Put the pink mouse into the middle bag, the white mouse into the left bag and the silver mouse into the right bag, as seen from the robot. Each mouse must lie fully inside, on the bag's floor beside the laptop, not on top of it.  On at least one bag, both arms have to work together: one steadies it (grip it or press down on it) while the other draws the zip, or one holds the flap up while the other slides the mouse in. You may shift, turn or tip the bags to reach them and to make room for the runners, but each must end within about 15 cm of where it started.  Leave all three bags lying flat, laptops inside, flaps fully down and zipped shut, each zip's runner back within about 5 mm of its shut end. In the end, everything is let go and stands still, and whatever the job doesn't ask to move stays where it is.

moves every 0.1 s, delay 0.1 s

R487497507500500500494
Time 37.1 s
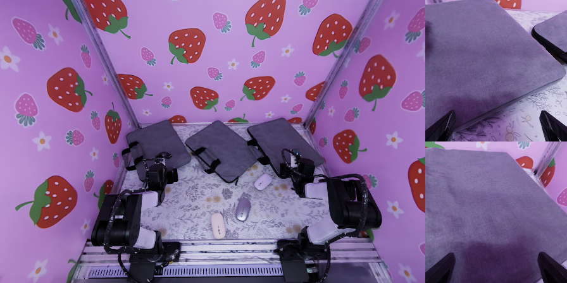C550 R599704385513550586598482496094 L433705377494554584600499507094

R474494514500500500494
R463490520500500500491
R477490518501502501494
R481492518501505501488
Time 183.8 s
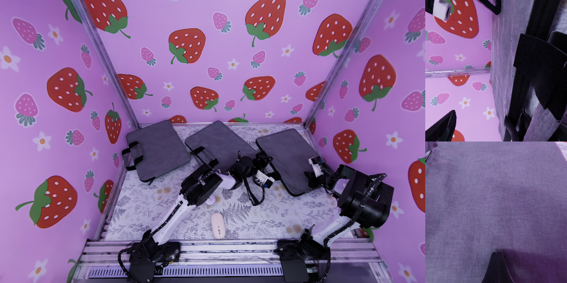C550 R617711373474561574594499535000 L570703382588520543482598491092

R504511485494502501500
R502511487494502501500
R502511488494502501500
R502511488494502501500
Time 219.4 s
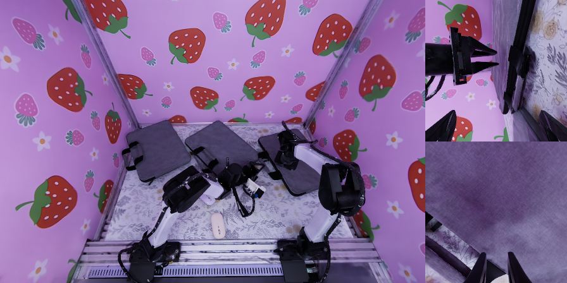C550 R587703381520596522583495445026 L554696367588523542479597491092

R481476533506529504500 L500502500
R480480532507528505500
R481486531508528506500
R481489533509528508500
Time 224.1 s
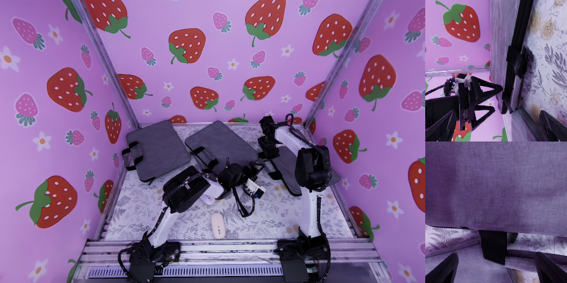C550 R570705403509596525529521407087 L554697367587524542479597490092

R491498518511500504506
R492500517510500503506
R493501513508500503500
R494504511506500502500
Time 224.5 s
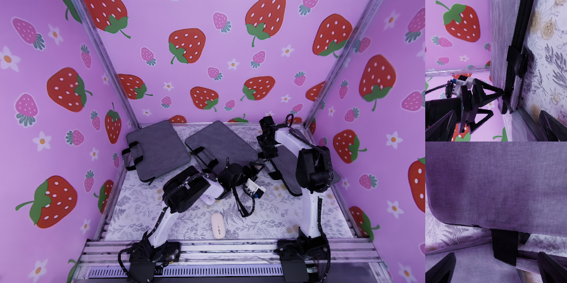C550 R569704406507595531529528408093 L554697367587523542479597490092

R495505509505500502500
R495505509505500502500
R495504507504500501500
R495503507503500501500
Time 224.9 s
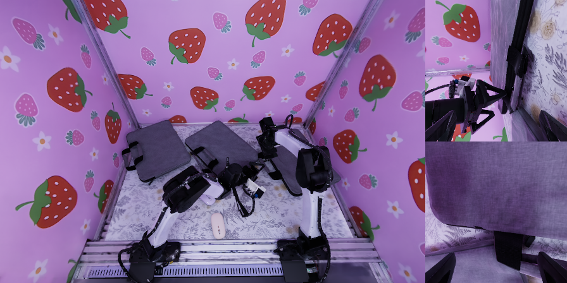C550 R569706407507594533529530409093 L554697367587523542479597490092

R496501507503500501500
R496501506503500501500
R497501506503500501500
R497501506503500501500
R497502505
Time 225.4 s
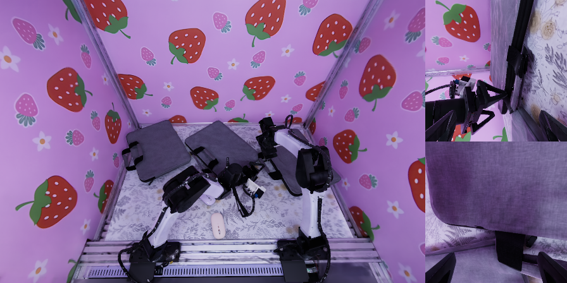C550 R568705408506594534529531409093 L554697367587523542479597490092

R498502503
R498503501
R499503500
R500503499
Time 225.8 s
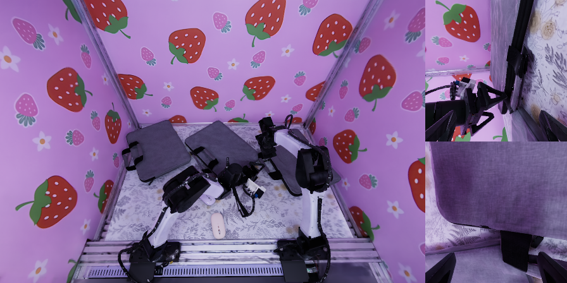C550 R567705409506593536528533410093 L554697367587523542479597490092

R500502499
R500502499
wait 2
R501504501
R501507502
R502510503
R502512504
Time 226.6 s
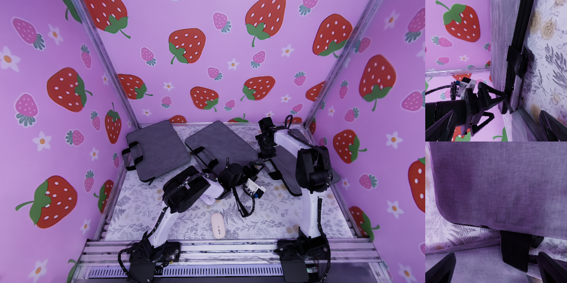C550 R567706409505593536528534410093 L554697367587523542479597490092

R502515505
R502517504
R501517504
R501515505
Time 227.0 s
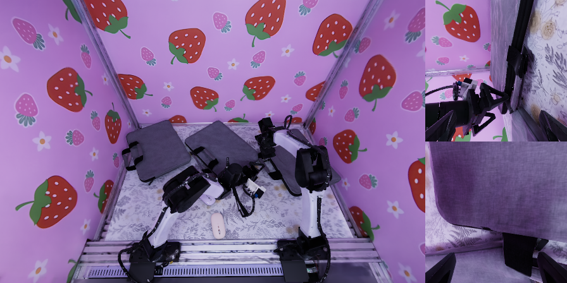C550 R567707410505593537528534410093 L554697367587523542479597490092

R501514505
R501513506
R501513506
R501512506
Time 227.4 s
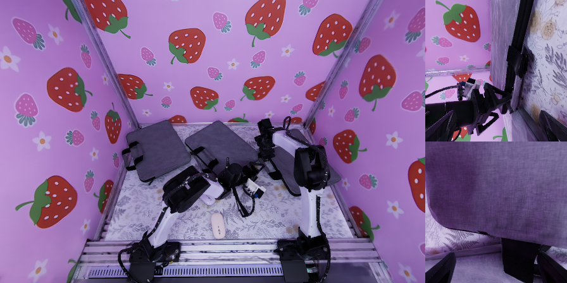C550 R567710410505593536528533410093 L554697367587523542479597490092

R501512506
R501512505
R502513504
R502514503
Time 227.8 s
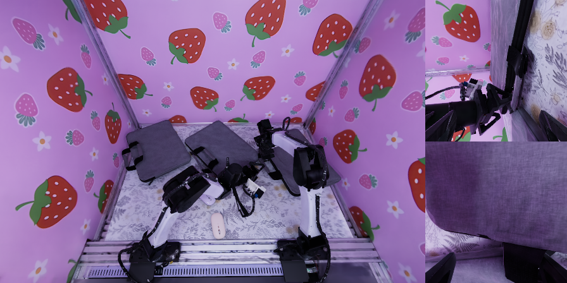C550 R567711411505593537528534410093 L554697367587523542479597490092

R502513502
R502513501
R502513500
R502513500
R502513500
R502513500
R502512500
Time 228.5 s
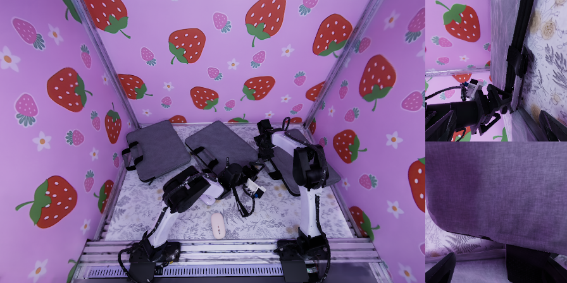C550 R567712412506593537528534410093 L554697367587523542479597490092

R501510499
R499506498
R497503497
R497503497
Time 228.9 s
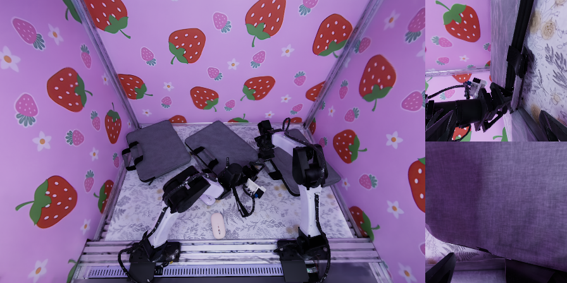C550 R568714413506593537528534410093 L554697367587523542479597490092

R498502497
R498502497
R498502497
R499502497
R499502497
R499502497
R498502497
R499502497
R499502497
R499502497
R499502497
R499502497
R499501498
R499501498
R499501499
hold
R500501499501501497500
R500501499502502494500
R501501499503504492500
R502500500503505491500
R503501498501505493500
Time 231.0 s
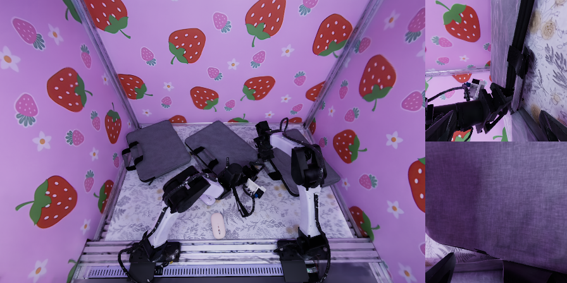C550 R568714412514592538531532410093 L554697367587523542479597490092

R504502496500505496500
R505503495498504498500
R505503494497504499500
R506503492497504499500
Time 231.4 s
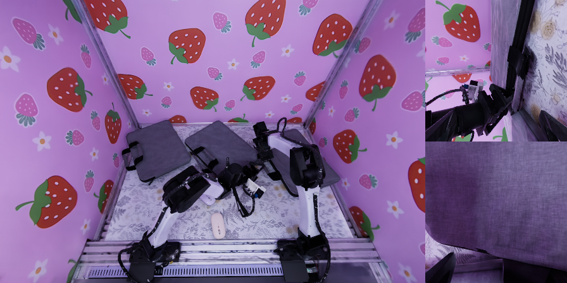C550 R568714412517591538531532410093 L554697367587523542479597490092

R506504489496504499500
R507504486495503499500
R508504483495503499500
R509504480494503499500
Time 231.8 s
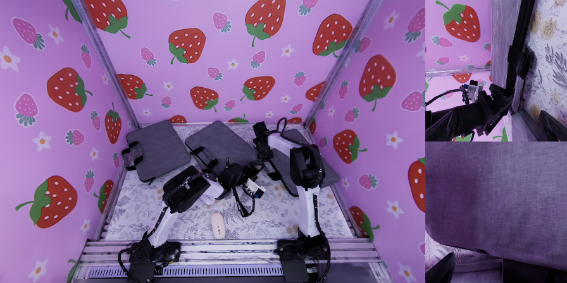C550 R568714412517591538531532410093 L554697367587523542479597490092

R510504477494503498500
R511505476493503498500
R513505476493504498500
R514505476493504498500
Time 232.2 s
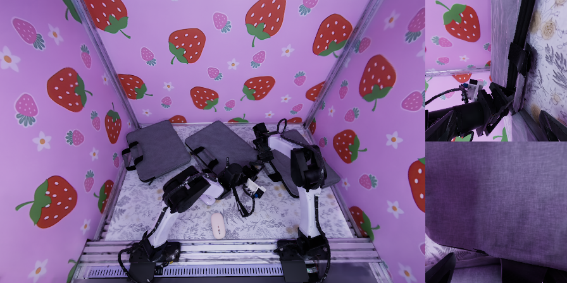C550 R568714409517591537532531410093 L554697367587523542479597490092

R514505476493504498500
R514505478493504498500
R515505478493504498500
R515505477492504498500
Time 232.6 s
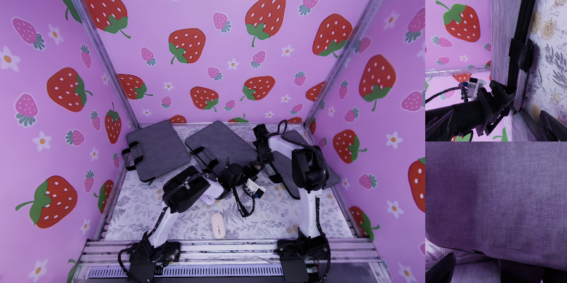C550 R568714407517591537532530410093 L554697367587523542479597490092

R516505477492504498500
R515505479492504498500
R515505480493504498500
R515505481493504498500
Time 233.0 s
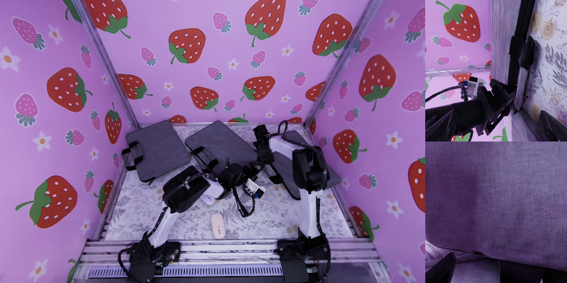C550 R568714406517592537532530410093 L554697367587523542479597490092

R515505481493504498500
R515505482493504498500
R514505484493504498500
R514504485493504497500
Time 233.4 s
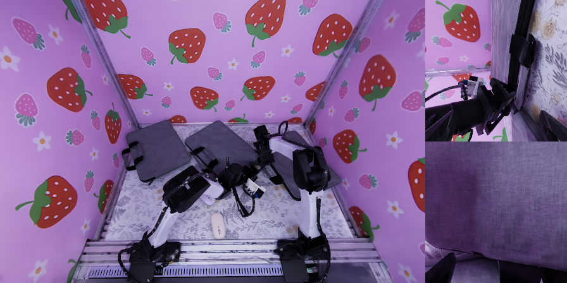C550 R568714405517592536532530410093 L554697367587523542479597490092

R513504485493503497500
R513504485493503497500
R514504485494504497500
R514504485494504497500
R514504485494504497500
R514504486494503497500
R514504486494503498500
R514504486494503497500
R514504486494503497500
R511504488495503498500
R509503490496502498500
R507502493497502499500
R504502495498501499500
R502501497
R500501500500500500500
R499498499
R499495497
R498492496
R498489495
R498485494
R498482493
R497472491
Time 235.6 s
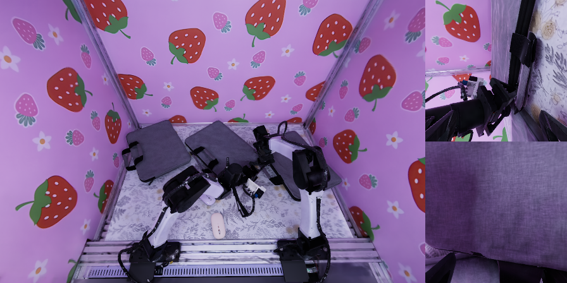C550 R567714403517592534533528410093 L554697367587523542479597490092

R498462490
R501454490503501500500
R505448491504500500500
R517450494504494497494
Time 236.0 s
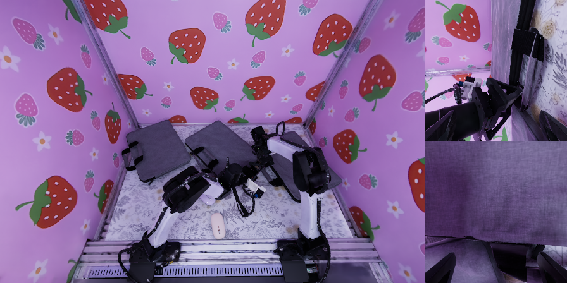C550 R565711395517595527534520408093 L554697367587523542479597490092

R523452497504487494494
R529457496503481492488
R534460497503479491488
R537461497503477491488
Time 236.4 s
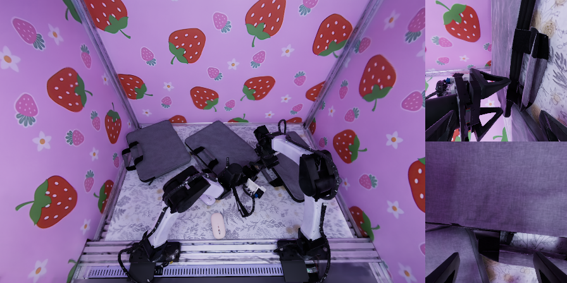C550 R570706388518596522548511413078 L554697367587523542479597490092

R536461499503476490488
R526463506506482493488
R524465508506483493488
R523468508507484493488
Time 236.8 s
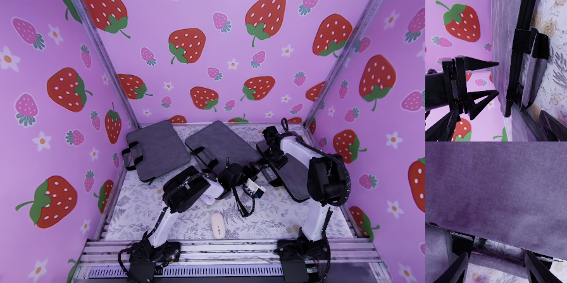C550 R577703383520596519564502423060 L554697367587523542479597490092

R525468506507485493488
R522468510508489495488
R520468513511490496488 L502502504500498500500
R518470515513491496490 L503504506500497500500
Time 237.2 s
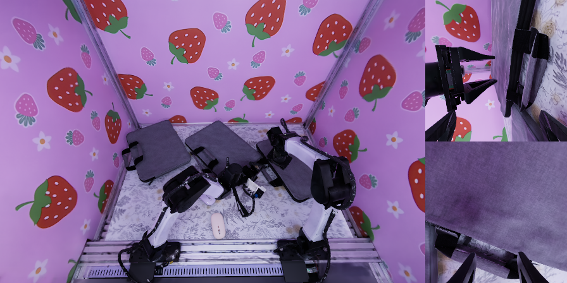C550 R581702380520597516574496432042 L554696367587523542479597490092

R517471515514492497495 L505505508500496500500
R516469520516492497500 L505509508499495500500
R516469523517493498500 L505511507499495500500
R516470523517493498500 L506510505499495500500
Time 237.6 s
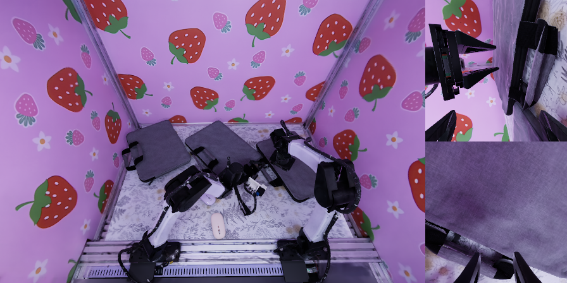C550 R583702377521596517579494439037 L555697370586522547480597490092

R515470523516494498500 L506508504499496500500
R512470524516496499500 L505506502
R509470525516498499500 L503505500
R508470524516499499500 L502505499
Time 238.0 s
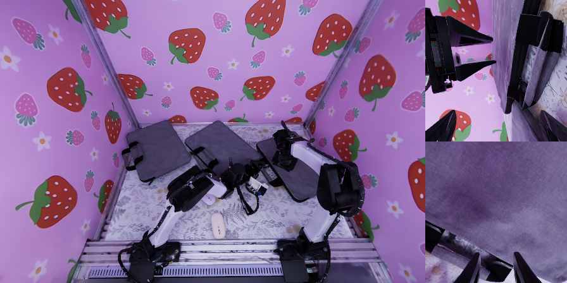C550 R585702377520596519582494443037 L556698372584522550480598490092

R509470524516500499500 L502506498
R509470524516500499500 L502506498
R508473522514501499500 L502506497
R505481517510501499500 L502505497
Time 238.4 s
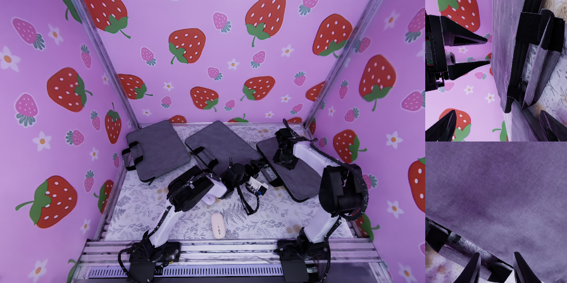C550 R586697380519594527582499443037 L556699372584522550480597489092

R503489513506500498500 L502502498
R502494509504500499500
R502496505
R502498502
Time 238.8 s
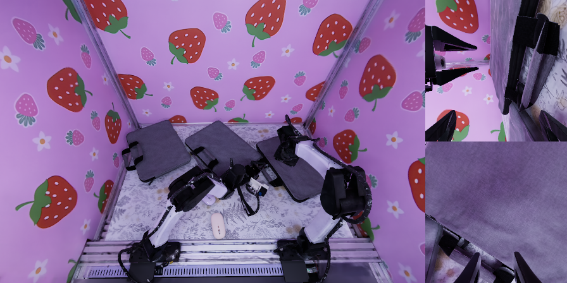C550 R587695383520593532582502443037 L557699371584523550480597489092

hold
hold
hold
R507500496503493499494 L505505508500495501500
R514501493506486499494 L510510517500490501500
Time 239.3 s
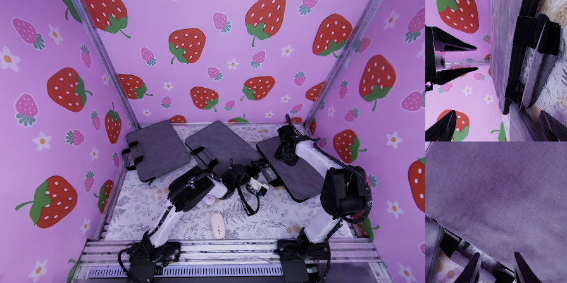C550 R587694383520592533583502444035 L557699372583522550480597489092

R520503489509481498492 L513513522500487501500
R519506490510477499495 L512517523499486502500
R515507495511473499493 L508515521498488502500
R512507498511471500495 L506512520498490502500
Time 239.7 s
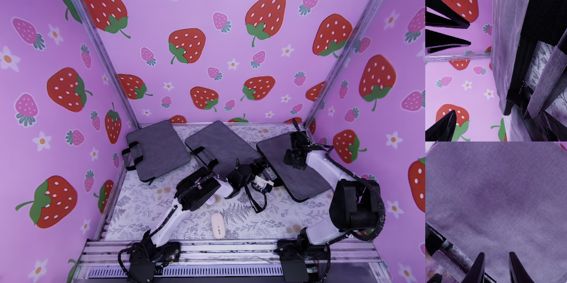C550 R597694378518588544590503457026 L563702379577520560483598489092

R510506499512470500492 L504509519498491502500
R509505499513469500495 L505508518498492503500
R508505499513468500492 L505509517498493503500
R507505499514467500495 L506510516497493503500
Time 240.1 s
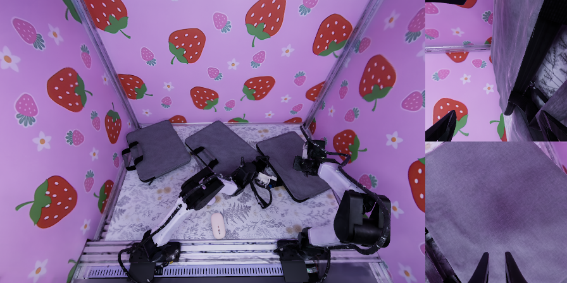C550 R606695375509583555597504478016 L566702385573519566485598488092

R505504499514467500493 L506512515497494503500
R504504497514466500495 L505512515497494504500
R502502497515466500495 L503512514497495504500
R502503496515466500500 L501512513498496504500
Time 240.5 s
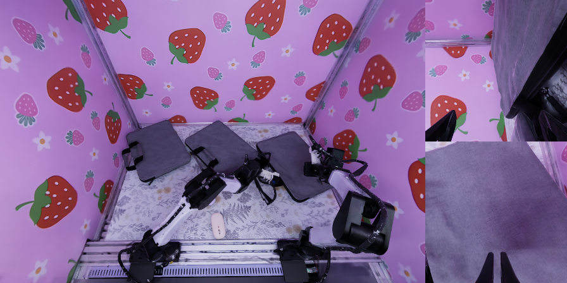C550 R615696373497576565600503502006 L569702390569520570485598487092

R498509495514467501495 L499511513498497503500
R494516495512468502500 L497511513498497503500
R488524497509475504500 L496511510498498503500
R484528498506481504500 L495513506497499504500
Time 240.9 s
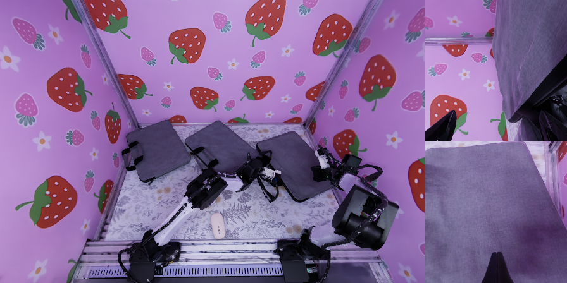C550 R620698371484570570597498524000 L571701392568518571487598487092

R482522499505487505500 L494515505497499504500
R483522499504491505500 L494515505497499505500
R486520499503494505500 L494515505497499504500
R487520499502495506500 L494515505497499504500
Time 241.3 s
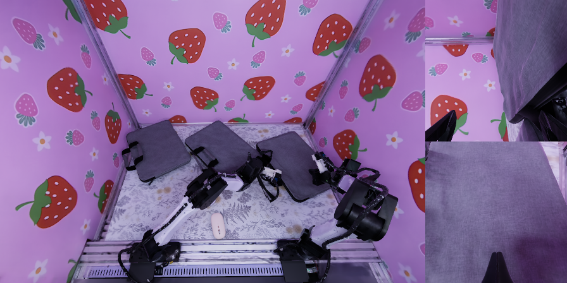C550 R619704371480568570595496531000 L571701392568519571486598487092

R487520498501495506500 L494515504497499504500
R486518498501495506500 L494515504497499504500
R486515497501496507500 L494515503497499504500
R485515496501496507500 L494514503497499504500
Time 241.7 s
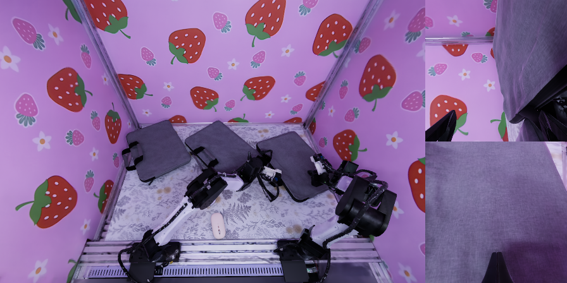C550 R619707372480568570595496532000 L571701392568519571486598487092

R485515496501496507500 L495514502498499504500
R485515496500496507500 L495514502498499504500
R485517496500496508500 L495514501498499504500
R485517496500496508500 L495513501498499504500
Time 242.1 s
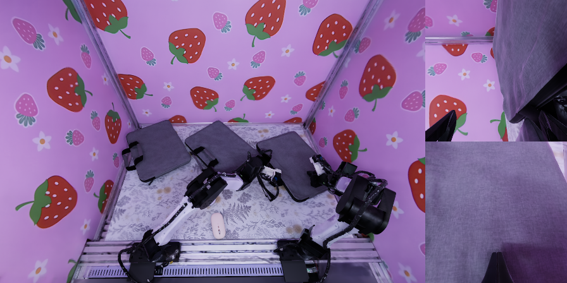C550 R619709372480568571595495532000 L571701393568519571487598487092

R485516495500496508500 L496513501498499504500
R484513494500496507500 L496513500498499504500
R485510495500496507500 L496511500499499503500
R485509495500496507500 L497511500499499503500
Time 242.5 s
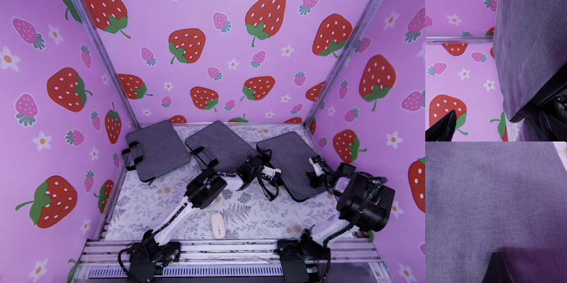C550 R619711372480568571595495532000 L571701393568519571486598487092

R485509495500496507500 L497511500499499503500
R485509495500496507500 L497511500499499503500
R486508495500497507500 L497511500499499503500
R490505496500498505500 L497511500499499503500
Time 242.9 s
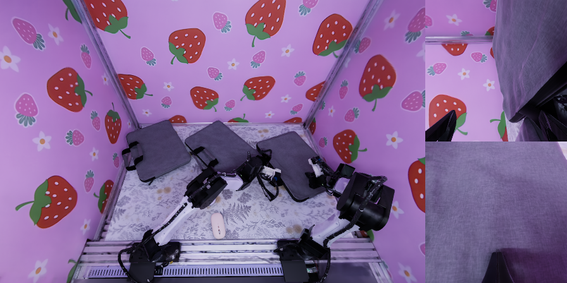C550 R617711372476566571594497534000 L571701393568519571486598487092

R493505496498499504500 L497511500499499503500
R496505496498500503500 L497511500499499503500
R497505496497500502500 L497511500499499503500
R498505496497501502500 L497510500499499503500
